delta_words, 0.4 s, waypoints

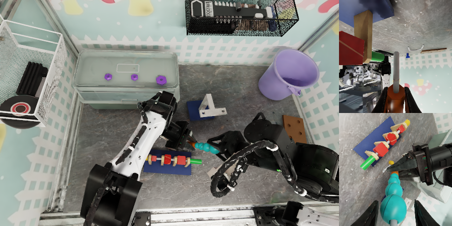R 178 509 110, -52 80 30, -59 -59 55, 50. L 125 602 139, 77 57 -29, 40 -8 91, 18. Camera 750, 6 91 40, 100 -7 0

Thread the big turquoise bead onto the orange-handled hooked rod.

R right 19 up 22 near 8 tipaway 0 open 1 L left 3 down 1 away 3 ccw 1 tipleft 1 close 18
